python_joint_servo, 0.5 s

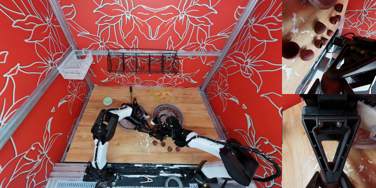R joints 38 82 34 11 -30 -4, 235 -11 101, 23 82 -52, 88 -41 -25, 29. L joints -26 120 80 -60 69 -5, 244 5 101, -47 -81 -35, 7 -42 90, 34. Camera -92 60 861, 66 0 -75, 1 -100 1
right.servo_j([0.667, 1.423, 0.598, 0.192, -0.528, -0.070])
right.gripper.move(0.029)
left.servo_j([-0.447, 2.086, 1.389, -1.049, 1.208, -0.096])
left.gripper.move(0.034)

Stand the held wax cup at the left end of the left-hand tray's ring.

right.servo_j([0.667, 1.423, 0.597, 0.190, -0.527, -0.070])
right.gripper.move(0.052)
left.servo_j([-0.447, 2.086, 1.389, -1.049, 1.213, -0.095])
left.gripper.move(0.023)
